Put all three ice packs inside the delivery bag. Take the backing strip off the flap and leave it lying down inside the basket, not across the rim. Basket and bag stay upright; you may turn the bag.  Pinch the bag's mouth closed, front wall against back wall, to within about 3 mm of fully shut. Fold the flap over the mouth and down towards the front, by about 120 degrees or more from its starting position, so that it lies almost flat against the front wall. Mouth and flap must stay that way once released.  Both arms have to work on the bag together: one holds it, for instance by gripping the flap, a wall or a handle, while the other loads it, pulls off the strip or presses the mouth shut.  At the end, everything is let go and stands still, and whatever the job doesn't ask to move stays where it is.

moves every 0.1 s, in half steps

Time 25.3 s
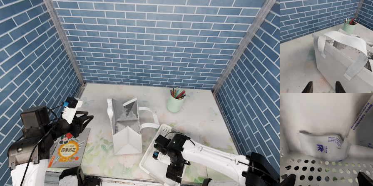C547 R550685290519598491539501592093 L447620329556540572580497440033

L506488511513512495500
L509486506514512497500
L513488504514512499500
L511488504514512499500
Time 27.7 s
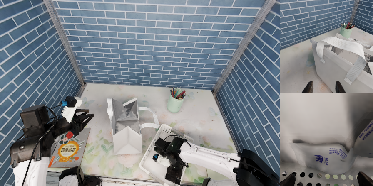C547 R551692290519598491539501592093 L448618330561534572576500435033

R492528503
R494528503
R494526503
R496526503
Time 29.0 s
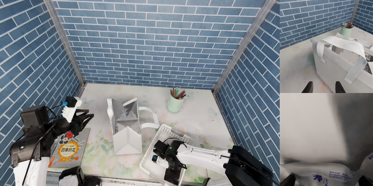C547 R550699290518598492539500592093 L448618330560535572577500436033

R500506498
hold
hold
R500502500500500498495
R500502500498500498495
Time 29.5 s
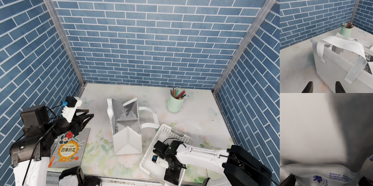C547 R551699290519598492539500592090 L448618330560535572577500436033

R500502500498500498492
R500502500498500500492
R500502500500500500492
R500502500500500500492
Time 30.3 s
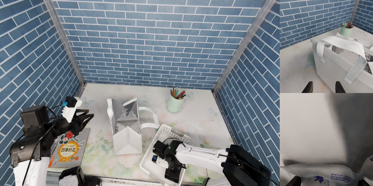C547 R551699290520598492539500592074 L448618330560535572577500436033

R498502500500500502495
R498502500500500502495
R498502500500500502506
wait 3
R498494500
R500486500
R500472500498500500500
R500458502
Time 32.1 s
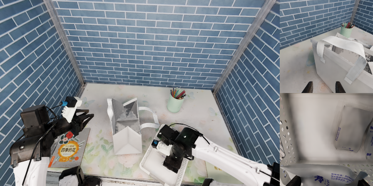C547 R543673297498600500548501588074 L448618330560535572577500436033

R474380515516526542500
R473378517519526545500
R471374522519526547500
R471372522521528547500
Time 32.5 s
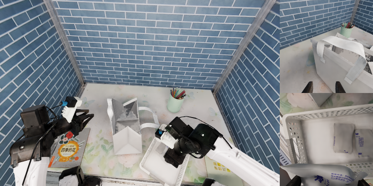C547 R538656301477597512560504580074 L448618330560535572577500436033

R470372524521528547500
R468374526521528547500
R467376532521528547500
R463376539521530547500
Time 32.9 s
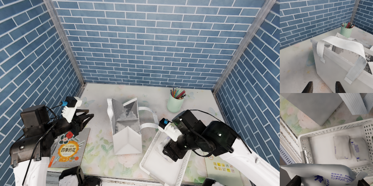C547 R535643304465591521567509573074 L448618330560535572577500436033

R454378547521530545500
R447380556521530545500
R439390564518530541500
R435400569517530539500
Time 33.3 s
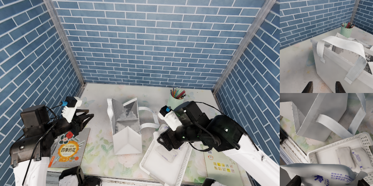C547 R527630312455583532576518563074 L448618330560535572577500436033

R432408572517528536500
R428412572517526536500
R426416573516526534500
R426420571516526532500
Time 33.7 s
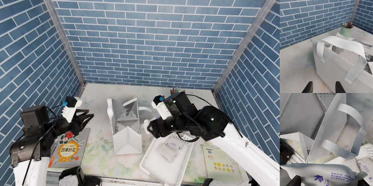C547 R517626321452579537581524554074 L448618330560535572577500436033

R425424569518524529500
R425426569518524529500
R426430571517522527500
R427430568517522527500
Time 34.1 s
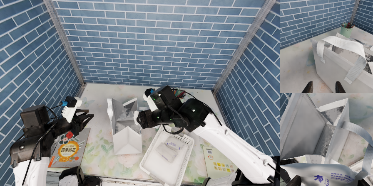C547 R508624329452577541584528547074 L448618330560535572577500436033

R445432553517518525500
R451434544517516525500
R458432538517514523500
R457432541517512523500
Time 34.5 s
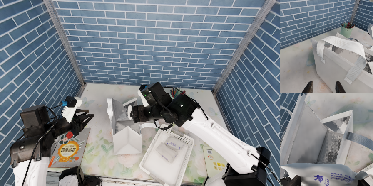C547 R500624335452575544586531541073 L448618330560535572577500436033

R458434538518510521500
R471438528516508519500
R474438523516508519500
R476434523518508519500
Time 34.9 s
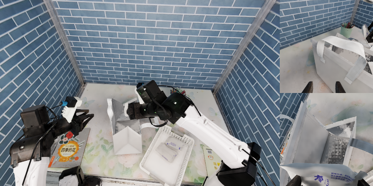C547 R496624338452575546587532538073 L448618330560535572577500436033

R474434523518506519500
R472438525518506519500
R474438525518506519500
R474438523515506517500
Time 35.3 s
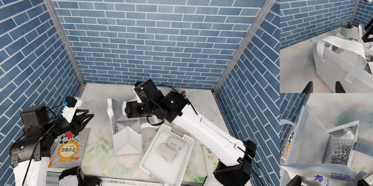C547 R494624340452574547587533537073 L448618330560535572577500436033

R479436520517506517500
R484436515517504517500
R492442510515504516500
R492442512515504516500
R492442512515504516500
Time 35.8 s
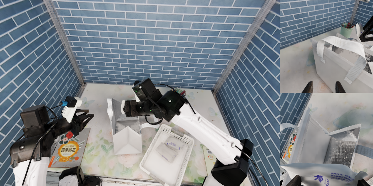C547 R492623341451573548587534537073 L448618330560535572577500436033

R492442510515504516500
R492446510515502516500
R495456505512502512500
R498468502508500509500
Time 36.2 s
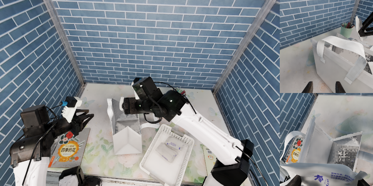C547 R491619342449569551586536537073 L448618330560535572577500436033

R504476497505500505500
R506480497
R505488495
R504494497
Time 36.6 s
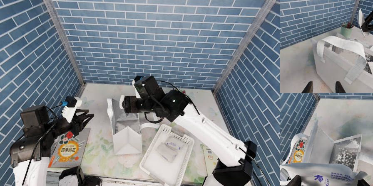C547 R491616342447566553585537538073 L448618330560535572577500436033

hold
R500506500
R500506500
R500506500
R500506500
R500506500
R500506500
R500506500
R500506500
R500506500
R500506500
R500506500
R485520507497500496500
R472534515495500495500
R459548522495500493500
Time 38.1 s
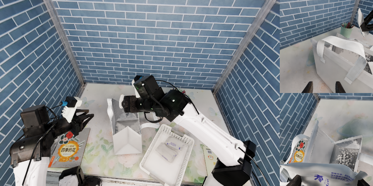C547 R490616343447566553585537538073 L448618330560535572577500436033

R451560523492500491500
R455566522494500491500
R464560523498500490500
R471558520501500492500
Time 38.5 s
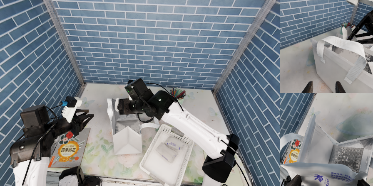C547 R484626345450571550586534537073 L448618330560535572577500436033

R473562519501500494500
R468574516
R464584513497502494500
R459588512495502495500
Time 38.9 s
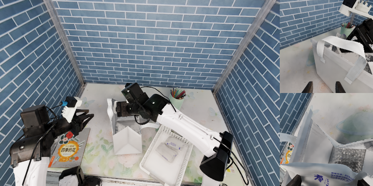C547 R481633347451572549587533537073 L448618330560535572577500436033

R459586510493504497500
R469588508491504498500
R478590504491506496500
R486592501496496489500
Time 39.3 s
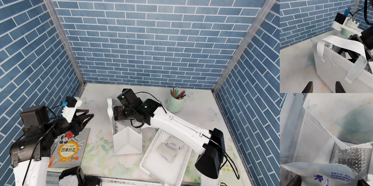C547 R477644347453575547588533535073 L448618330560535572577500436033

R489592496501486482500
R493582493507474474500
R492572491515466469500
R494572489514460467500
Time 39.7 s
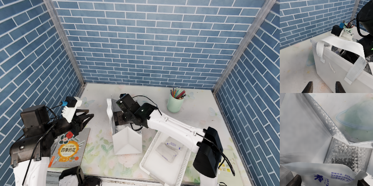C547 R477652346455578545586524545073 L448618330560535572577500436033

R495580487512458465500
R501594484500462467500
R505606481490466469500
R508612476481474473500
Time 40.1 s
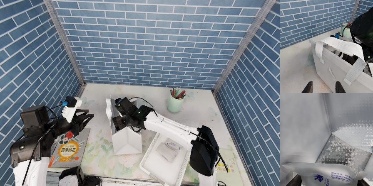C547 R476660345458581540580513558073 L448618330560535572577500436033

R516616475473480474500
R523620471468488471500
R529616470466492472500
R528590476473496474500
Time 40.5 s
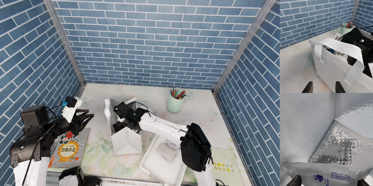C547 R477674342465590528578512561073 L448618330560535572577500436033

R525570481478498480500
R518554487483498483500
R516550487483500485500
R516552487483500485500
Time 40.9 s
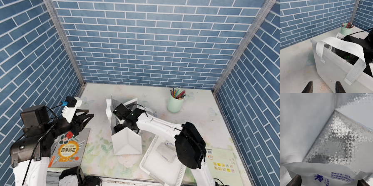C547 R478680341470593523579511561073 L448618330560535572577500436033

R518552487483500485500
R518548489485500486500
R516546489486502488500
R517544491488502488500
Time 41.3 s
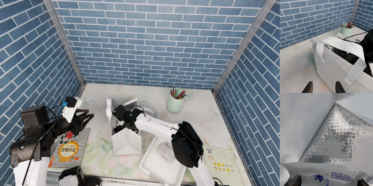C547 R478683340473594520579510561073 L448618330560535572577500436033

R517544491488502488500
R517540491488502490500
R515534491488502490500
R515528491488502492500
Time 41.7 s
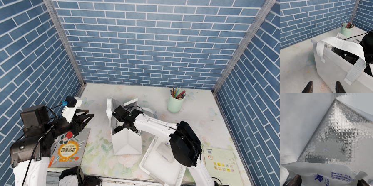C547 R479685340474595518579510560073 L448618330560535572577500436033

R515528493490502492514
R517528491490502492511
R517528491490502492506
R517526491490502492500
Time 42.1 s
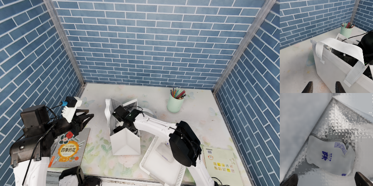C547 R479686340475595517579510560084 L448618330560535572577500436033

R515522491493500493500
R509514494495500495500
R506510497
R506510499
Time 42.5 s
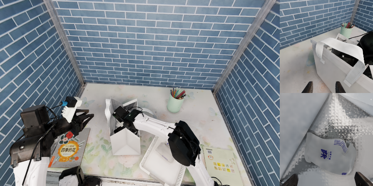C547 R480688339476596515580510560084 L448618330560535572577500436033

R506508499
R506508499
R506508501
R506508501
R504508499
R504508499
R504506499
R504506499
R504506499
R504506499
R502506500
R497482505505498505500
R492456510512496512500
R486434515520496519495
R481410520527494526495
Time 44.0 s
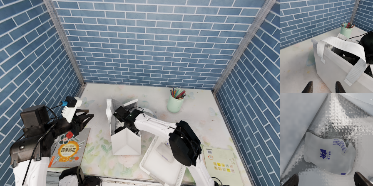C547 R481688339475596515580511560081 L448618330560535572577500436033

R476386523534496528492
R468366526538496532492
R467346529543502533492
R469338528545506532492
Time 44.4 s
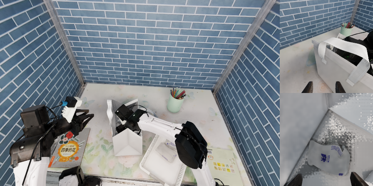C547 R480680342469592525579510560070 L448618330560535572577500436033

R473360521538504528492
R474366515530514531492
R474366513523522534492
R476368511515534540492
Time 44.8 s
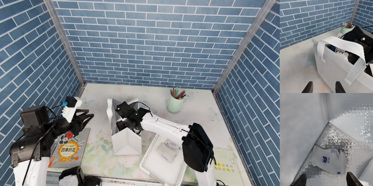C547 R479672344466588533581510557060 L448618330560535572577500436033

R478364512510540545492
R478358512507542548492
R478354514505544550492
R482336513510530545494
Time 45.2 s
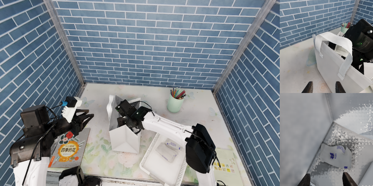C547 R479666346463585538590522538047 L448618330560535572577500436033

R485352509515520536500
R493342505518510529500
R506336499520502523500
R506354499520500521500
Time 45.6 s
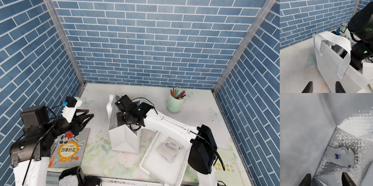C547 R478656347460582541590527534046 L448618330560535572577500436033

R520348496521498516500
R527342493521498516500
R521356494521498516500
R526346489522498518500
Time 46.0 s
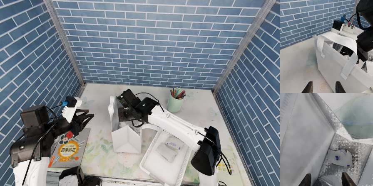C547 R481647347459581543590528534046 L448618330560535572577500436033

R525338483522498522500
R517354485520498523500
R519342480521498527500
R531350468523494524500
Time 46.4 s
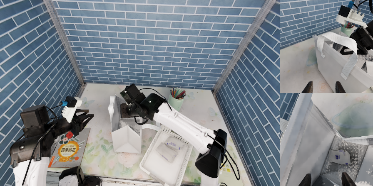C547 R483637347457578545589530534046 L448618330560535572577500436033

R543350456522490522500
R537370459522490520500
R548404450519484515500
R557444445516480507500
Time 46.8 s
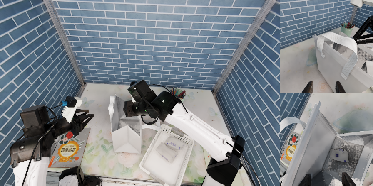C547 R489626343452574548587532538046 L448618330560535572577500436033

R550460450513480506500
R552450452516480509500
R554440451519480513500
R547438457519482515500
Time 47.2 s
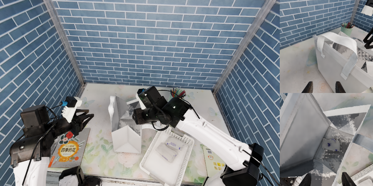C547 R501632335454578542586527543046 L448618330560535572577500436033

R549436458521482516500
R551442458521482516500
R544448461521482514500
R547448459521482514506
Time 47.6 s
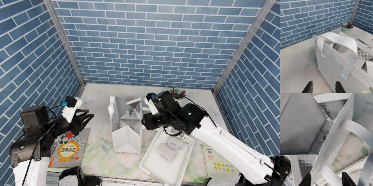C547 R510633331453578541585526546046 L448618330560535572577500436033

R549448456523482516506
R543454459521484514500
R547456457521484516500
R547458455523482516500
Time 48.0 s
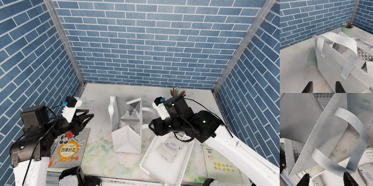C547 R520635325451577540582526551051 L448618330560535572577500436033

R541464458521484514500
R540466454523484514506
R544470451523482514506
R537476457521484512500
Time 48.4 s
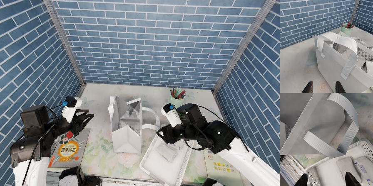C547 R530638319449576540580526554056 L448618330560535572577500436033

R538478454525484512500
R540484450525482512500
R532486455522484510500
R535490457526484509508
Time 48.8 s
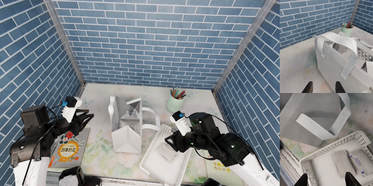C547 R537641314447574542579525556056 L448618330560535572577500436033

R532498453526482507508
R529504456526482507500
R528510464527480503507
R525520471530476497507
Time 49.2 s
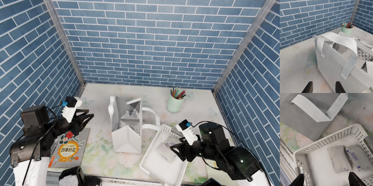C547 R544646308446572544577521560066 L448618330560535572577500436033

R522524474530476495500
R511534492522474488507
R500536512519470480507
R492528522517474483500
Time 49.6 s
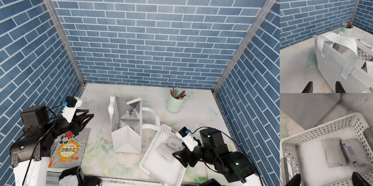C547 R549659306450577539573513567076 L448618330560535572577500436033

R482530536515472481500
R476528547514472479500
R474516547517476483500
R471516542517476485500
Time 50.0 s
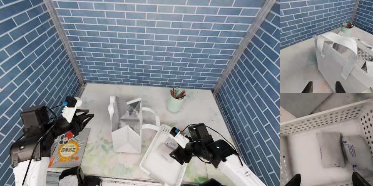C547 R548670310457586528567510574076 L448618330560535572577500436033

R472508536521480490500
R472502534519482492500
R475504529517484495500
R478494524516486497500
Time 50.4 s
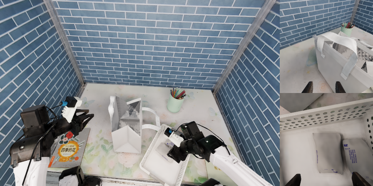C547 R546675312462589524563506577076 L448618330560535572577500436033

R479488520518488501500
R479486516517488503500
R478488514515490503500
R480490512515490503500
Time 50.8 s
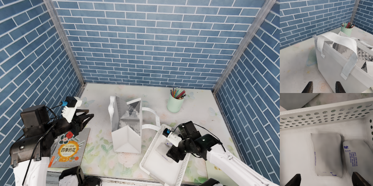C547 R545679313464591522561505579076 L448618330560535572577500436033

R479490510513490504500
R481490510513490504500
R482484511515490503500
R482478511515492505500
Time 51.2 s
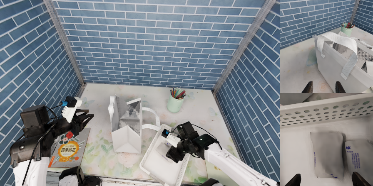C547 R545681313465591521560505580076 L448618330560535572577500436033

R482474511515492505500
R482472511516492507500
R482474511516492507500
R482472511516492507500
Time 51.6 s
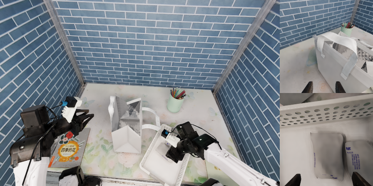C547 R544681314465591521559504581076 L448618330560535572577500436033

R483472509516494507500
R489478508511496506500
R493486505507498503500
R496494503
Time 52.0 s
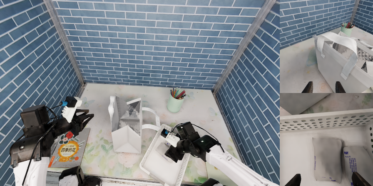C547 R543678314462589525557501582076 L448618330560535572577500436033

R498496502
hold
R500498502
R500498502
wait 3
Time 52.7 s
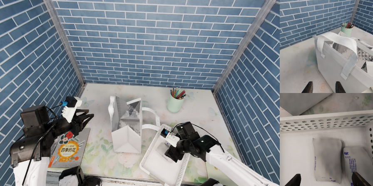C547 R543678315462589526557501582076 L448618330560535572577500436033

hold
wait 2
R502520502
R505540503502500502500
R505556503
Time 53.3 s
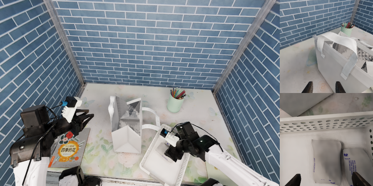C547 R543680315462589526557500582076 L448618330560535572577500436033

R508570499
R504564501
R499556504
R497536505
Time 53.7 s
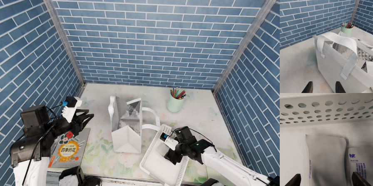C547 R544689315463589525557500582076 L448618330560535572577500436033

R497532505
R498532502503498504500
R500532498
R501532494
